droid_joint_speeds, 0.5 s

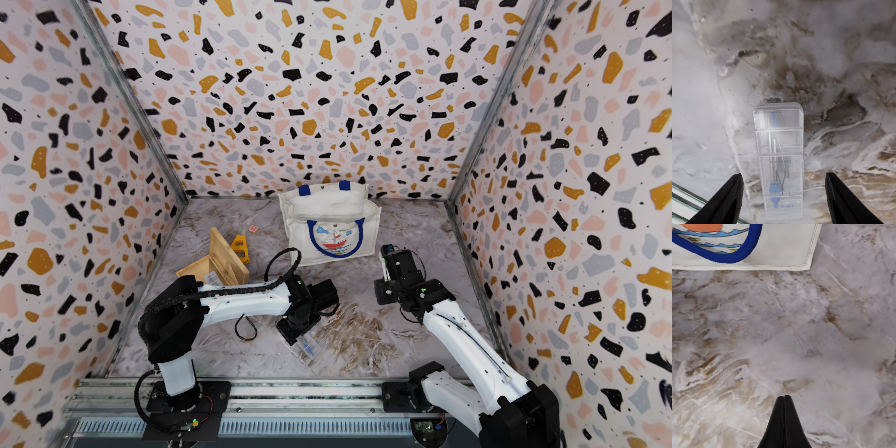R joints 22 58 46 -44 6 9, 251 -219 154, 56 11 -82, 21 -98 0, 0. L joints -62 105 72 -58 -6 -106, 163 27 51, 8 7 -99, 69 -72 1, 60. Camera -148 -63 884, 65 -1 -76, 0 -100 2

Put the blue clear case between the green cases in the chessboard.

[0.00, 0.00, 0.00, 0.00, 0.00, 0.00, 1.00, 0.00, 0.08, -0.13, 0.16, 0.01, 0.01, 0.33]
